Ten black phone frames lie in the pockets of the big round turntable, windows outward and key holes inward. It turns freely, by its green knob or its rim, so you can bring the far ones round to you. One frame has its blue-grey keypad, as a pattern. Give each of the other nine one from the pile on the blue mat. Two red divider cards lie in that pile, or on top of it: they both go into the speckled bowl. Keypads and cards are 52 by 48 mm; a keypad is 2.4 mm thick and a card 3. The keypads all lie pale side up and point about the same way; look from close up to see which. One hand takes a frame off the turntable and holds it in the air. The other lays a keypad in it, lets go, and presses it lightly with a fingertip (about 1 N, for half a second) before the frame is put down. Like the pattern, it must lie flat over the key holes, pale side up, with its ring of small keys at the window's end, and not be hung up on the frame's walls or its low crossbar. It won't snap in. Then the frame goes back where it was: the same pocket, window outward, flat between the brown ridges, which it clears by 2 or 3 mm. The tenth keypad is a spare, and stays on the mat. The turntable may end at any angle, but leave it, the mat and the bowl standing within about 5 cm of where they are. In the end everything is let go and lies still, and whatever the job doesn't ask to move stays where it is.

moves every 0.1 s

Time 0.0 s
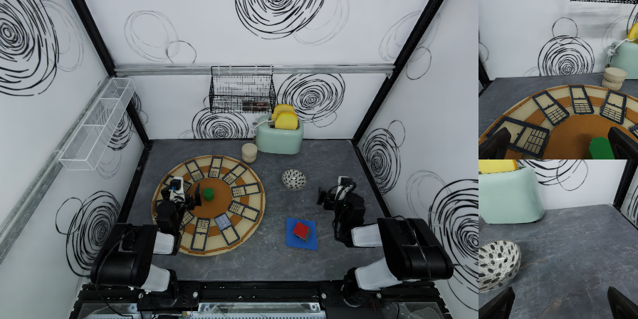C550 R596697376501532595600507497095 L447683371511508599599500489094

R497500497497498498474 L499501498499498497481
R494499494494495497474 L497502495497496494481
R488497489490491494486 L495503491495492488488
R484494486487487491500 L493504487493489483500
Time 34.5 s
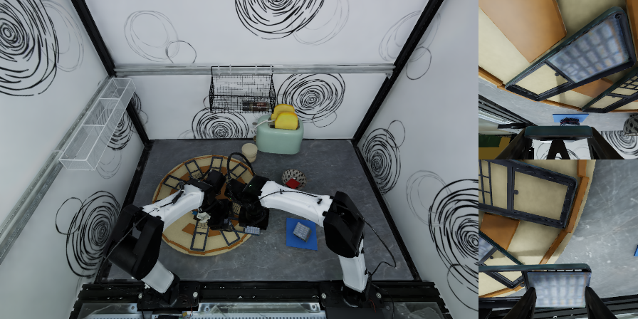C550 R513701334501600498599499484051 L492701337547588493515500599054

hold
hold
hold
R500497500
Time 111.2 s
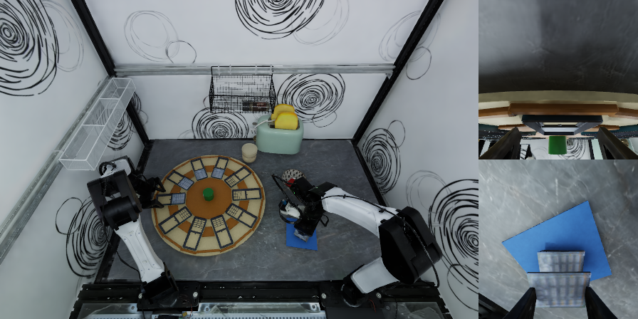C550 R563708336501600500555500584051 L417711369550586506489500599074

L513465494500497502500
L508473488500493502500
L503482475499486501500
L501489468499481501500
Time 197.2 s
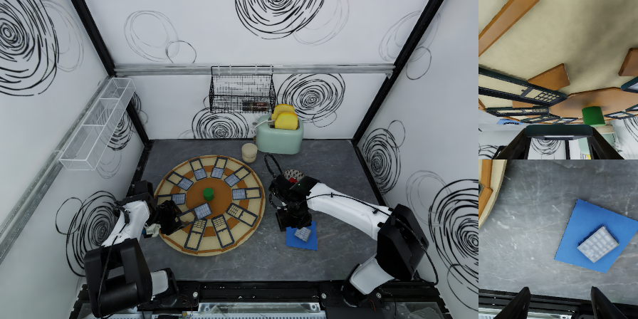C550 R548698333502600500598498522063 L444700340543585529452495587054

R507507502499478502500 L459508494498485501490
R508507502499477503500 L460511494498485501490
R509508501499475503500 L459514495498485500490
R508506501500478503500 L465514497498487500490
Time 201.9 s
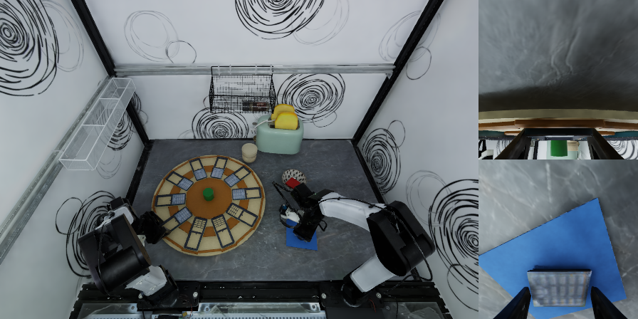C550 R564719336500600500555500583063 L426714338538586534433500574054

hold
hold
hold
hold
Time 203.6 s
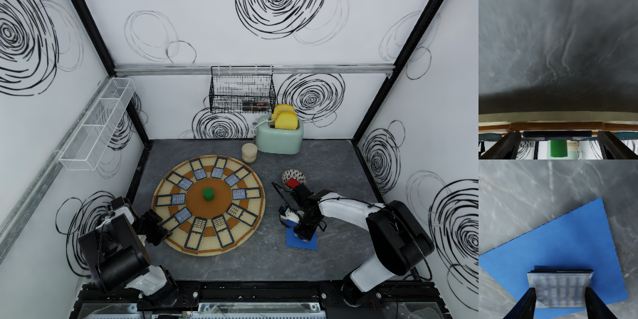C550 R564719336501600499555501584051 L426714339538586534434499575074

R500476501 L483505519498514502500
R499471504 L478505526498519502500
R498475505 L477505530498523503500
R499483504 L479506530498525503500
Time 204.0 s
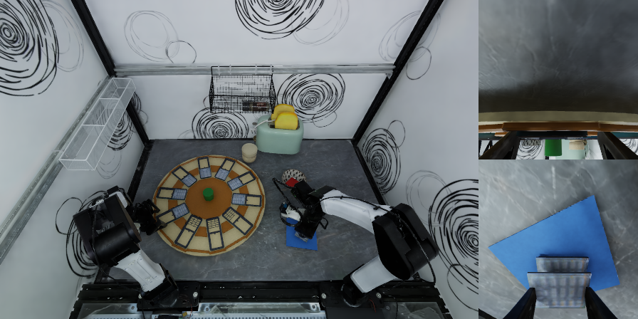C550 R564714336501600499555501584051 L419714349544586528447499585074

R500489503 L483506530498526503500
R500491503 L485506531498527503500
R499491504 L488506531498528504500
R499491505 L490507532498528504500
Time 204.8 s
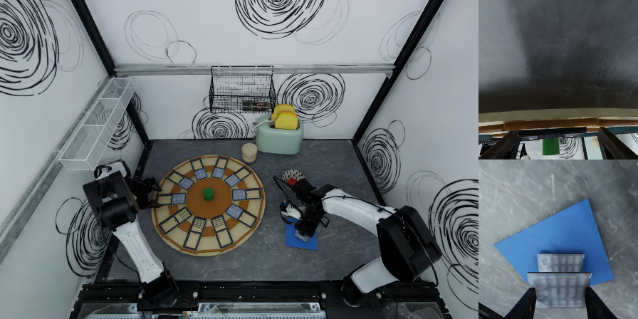C550 R564711336500600500555500584051 L412714370551585513485494599074

L506493492494506503500
L513480493494504503500
L515476495495503502500
L518469498497502502500
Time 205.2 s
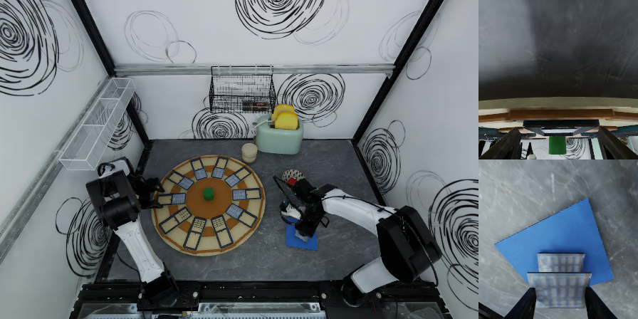C550 R564711336500600500555500584051 L416712369551586507489498599074

L517464500498500503500
L513469494499496503500
L508477488498492502500
L504487474498485502500
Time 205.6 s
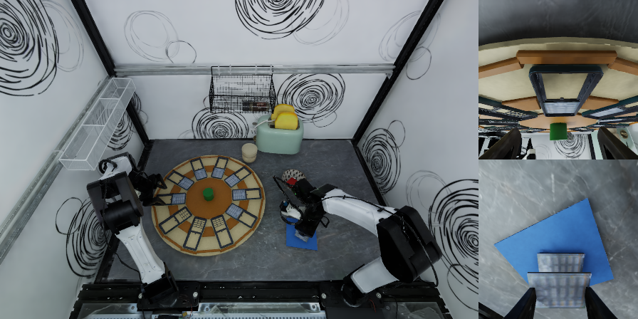C550 R564711336500600500555500584051 L421705367549587508487498599074

L502493468497480501500
L498495465499476501500
L494493469501474502500
L496494470502474502500
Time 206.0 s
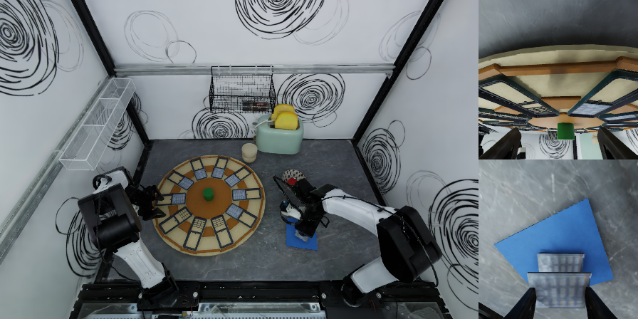C550 R564711336500600500555500584051 L422704353547587515466502594074

L498494471502475502500
L498495483502481502500
L499496485501483502500
L500497487501485501500
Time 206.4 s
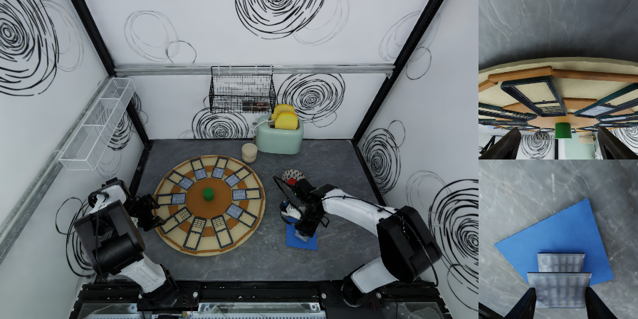C550 R564711336500600500555500584051 L423704345542587525449500586074

L503498482500485500500
L502496486500487501500
L501499492501489501500
L501503495500492501500
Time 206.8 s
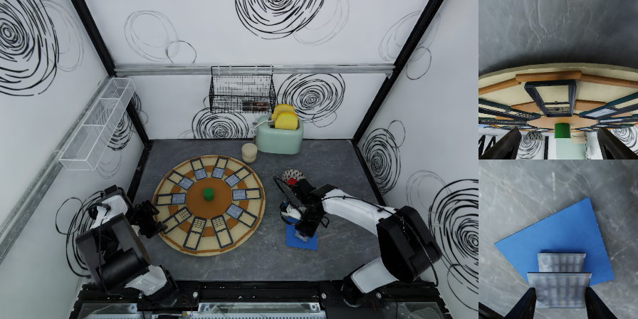C550 R564711336500600500555500584051 L424704340539587529440500580074

L501506496500493500500
L501506498500494500500
L500505498501494501500
L500504499501494501500
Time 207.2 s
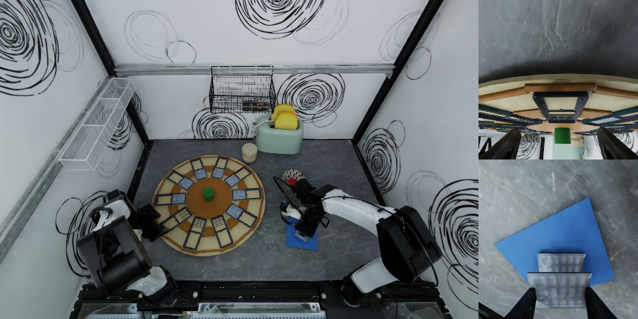C550 R564711336500600500555500584051 L426707338539587530437501578074

L500503499501495501500
L499501501501496501500
L498499501501497501500
L498498502501497501500
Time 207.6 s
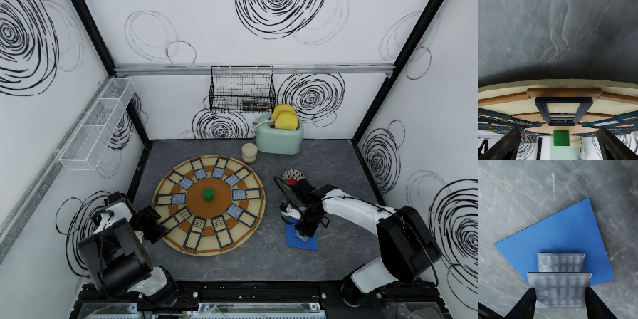C550 R564711336500600500555500584051 L426708338538587531435501576074

L498498501
L499498501
L499498500
L499498500
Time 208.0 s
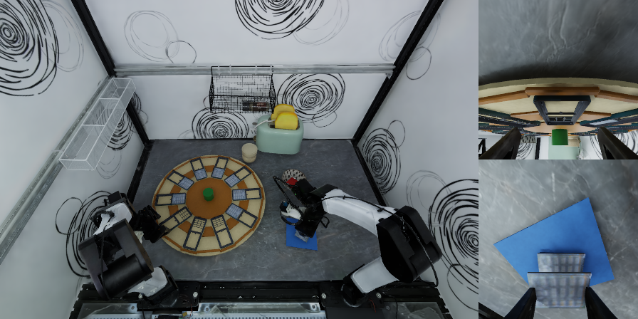C550 R564711336500600500555500584051 L426707338537587532434500575074

hold
hold
hold
hold
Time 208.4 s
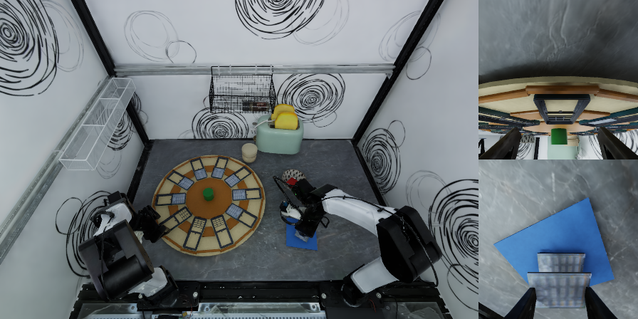C550 R564711336500600500555500584051 L426707338537587533434500575074

L499506500
L499510501
L499510501
L498511501
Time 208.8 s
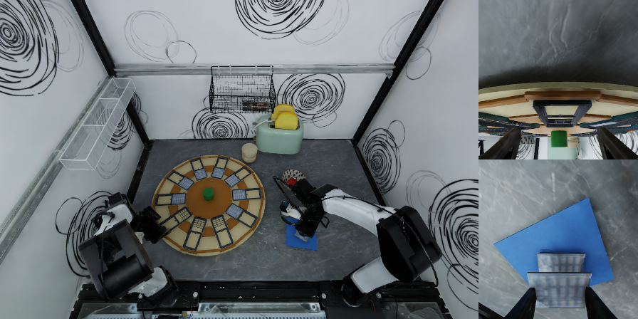C550 R564711336500600500555500584051 L426708338536587533433499575074

L498512501
L498513501498501500500
L498513500
L498513501
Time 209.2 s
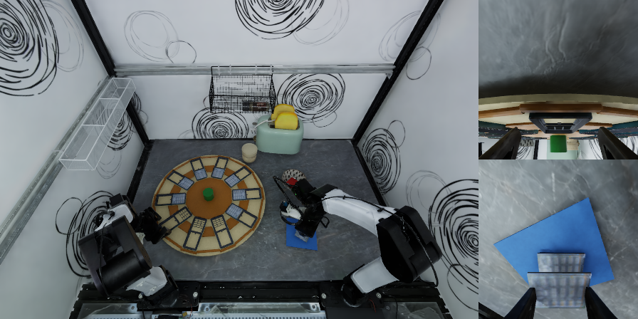C550 R564711336500600500555500584051 L426711338536587533433500575074

L499510500
L499508500
L499506500
L499505499
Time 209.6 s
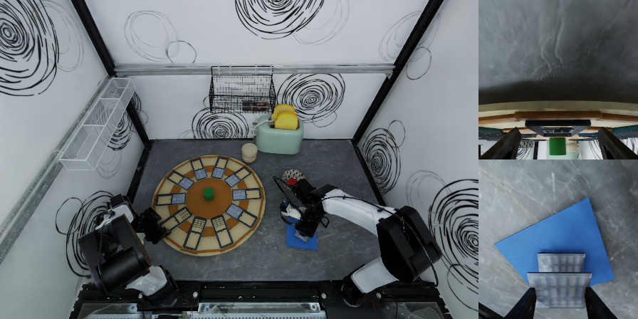C550 R564711336500600500555500584051 L425712339536587533433499575074

L500505498
L500505498
L500504498
L500503499
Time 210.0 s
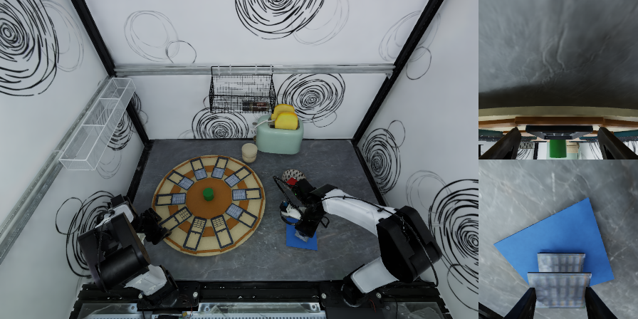C550 R564711336500600500555500584051 L425713338537587532433500575074

hold
hold
hold
R491492500 L501500499500501500470
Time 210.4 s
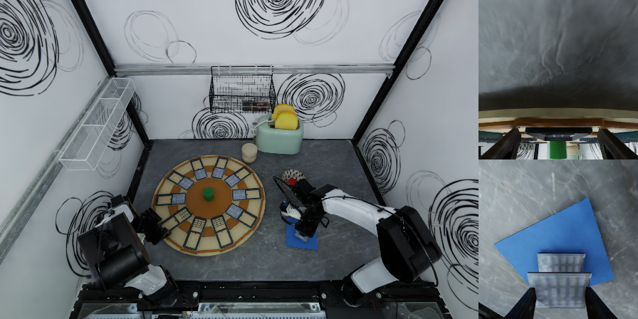C550 R564711336500600500555500584051 L425714338536588532434500575068

R483485500 L501500500500500500470
R472476500500503500500 L501500500500500500483
R464471501500506500500 L501500500500500500491
R470477500499508499500 L500500499500500500491
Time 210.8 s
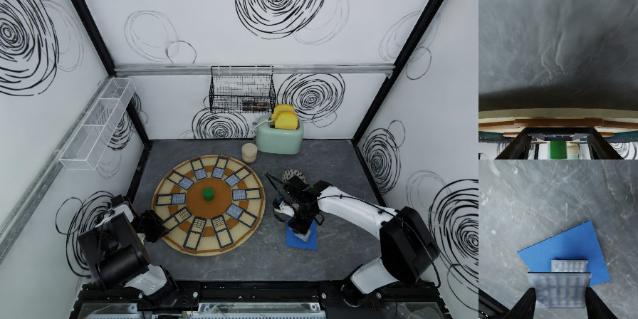C550 R555704337498600503554499584051 L425714338536588532434500575054

R478487497497516498500 L500494499500500500492
R485494494495523497500 L500489499
R484496495496528497500 L502478499
R480495497497530498500 L502467500
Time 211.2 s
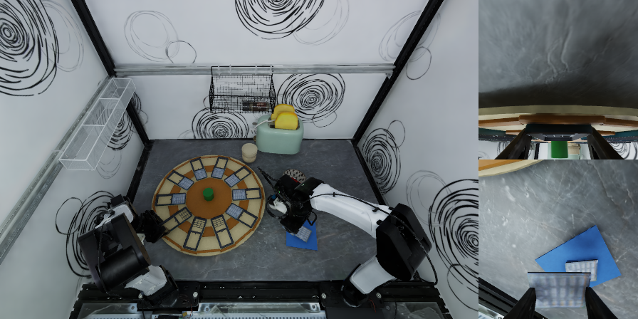C550 R549701335499600501568500574051 L425712338536588531434501575054

R479495498498531499500 L515463501501505500490
R479495498498531499500 L528467501501511500490
R480496498499530499500 L543479498499515499490
R481496499499528499500 L546486496499516499490
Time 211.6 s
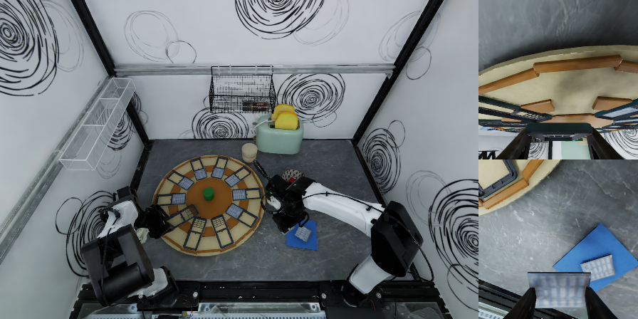C550 R543700334499600501584500554051 L434704338540588527445499583054

R483497499499524499500 L540490498499513499490
R484498500498524499500 L539492498500513499490
R483498499498523499500 L541495497499513499490
R484498499498522499500 L539495496499512500490
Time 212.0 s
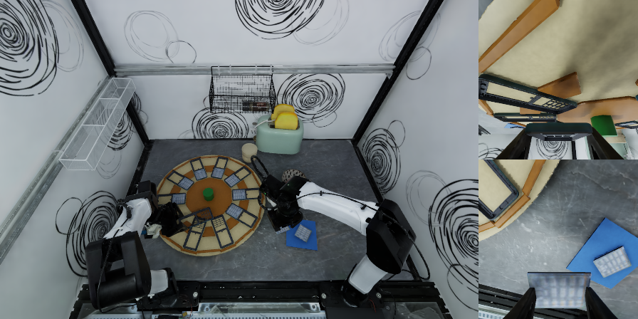C550 R538698334499600501594501535051 L448703338544588519461500592053

R483498499498522499500 L540495498500512500490
R483497498498523499500 L539494500501512500490
R484498498498521499500 L537495501501511500490
R483498498498521499500 L538494503501512500490
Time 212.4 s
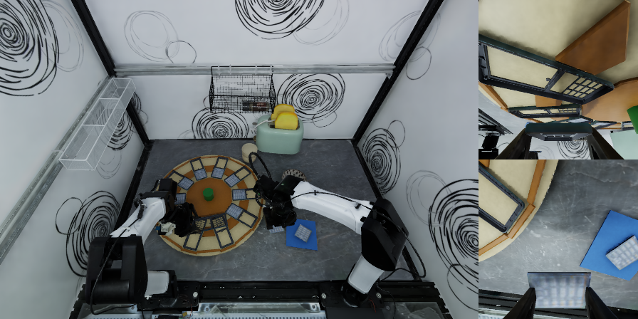C550 R534697334499600500599501517051 L461703336547588510478501597053

R483499498498522499500 L539494505502512500490
R483499499498521499500 L538493507502512500490
R482500499498521499500 L539491509503512499490
R481500499498521498500 L540491510503512499490
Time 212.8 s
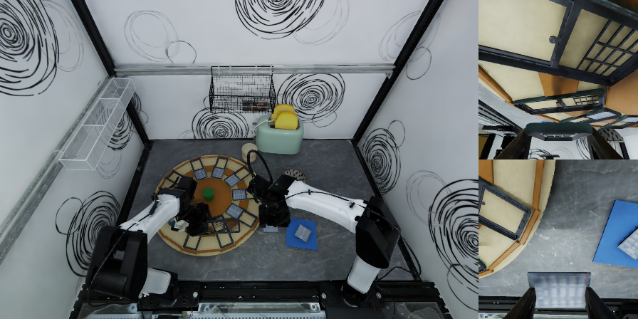C550 R529696333499600500600501499051 L474703335547588501494502600053

R481501499498520498500 L540491510503512499490
R478502500499514498500 L535492509503510499490
R478503501499510498500 L528492509503507499490
R477504502499506498500 L522493508503505499490
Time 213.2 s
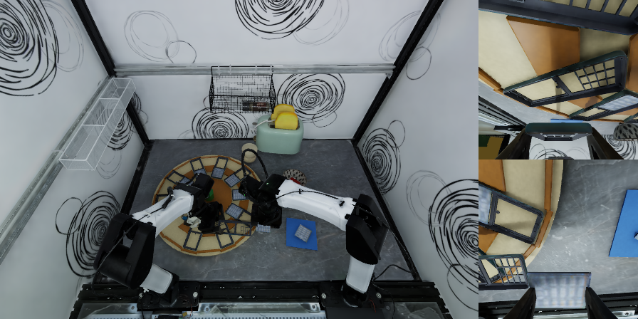C550 R522696334498600500599502487051 L484703335547588495507502600053

R480504502499504498500 L519493508502504499490
R485504501499503498500 L517493508502503499490
R488504501499503498500 L515492508502503499490
R489504501499502498500 L513492507502502499490
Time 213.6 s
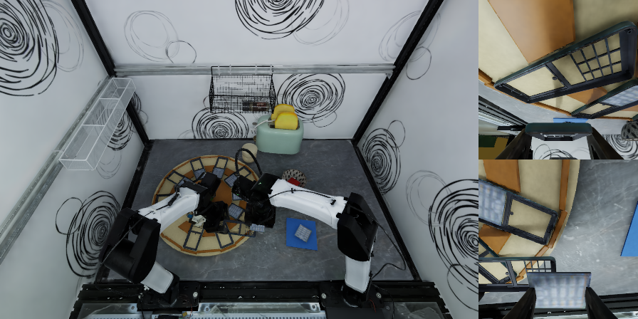C550 R517697334498600500599502485051 L488703335546588493512501599053

R489504501499502498500 L512492507502502499490
R489505501499501498500 L512493506502502499490
R489505500498501497500 L512494506502502499490
R492505500498501497500 L510494505
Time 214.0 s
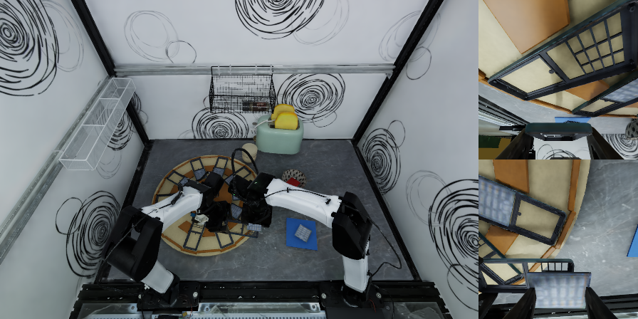C550 R514697335498600500599502485051 L490703335546589492515501599053

R495504499499502498500 L508493506
R498504498499502498500 L506493507
R499504498 L506493507
R499504498 L506493507
